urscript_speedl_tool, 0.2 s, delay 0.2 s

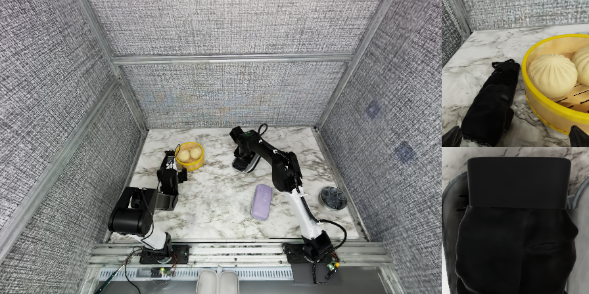R 116 859 619, 7 97 23, 84 7 -54, 52. L -268 802 524, -20 35 91, 98 14 17, 92. Camera 885, -2 77 64, 100 2 0

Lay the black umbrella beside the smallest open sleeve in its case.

speedl(in_tool([0.000, 0.000, 0.000, 0.00, 0.00, 0.00]), a=5) # right
rq_move(78) # right
speedl(in_tool([0.000, 0.000, 0.000, 0.00, 0.00, 0.00]), a=5) # left
rq_move(0) # left
